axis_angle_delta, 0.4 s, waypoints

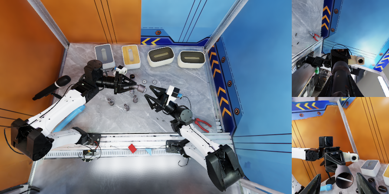R 237 -62 308, 42 84 34, 90 -32 -31, 59. L 268 20 292, 4 -99 -15, 27 -14 95, 24. Camera 15 -35 849, 34 -2 -94, 9 -99 5

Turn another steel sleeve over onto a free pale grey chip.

right position: -0.2 0.2 0.2; rotation: 0.04 -0.97 0.24 0.9; gripper: 6.0
left position: -0.5 -0.4 2.2; rotation: -0.48 -0.69 -0.53 6.0; gripper: 1.2
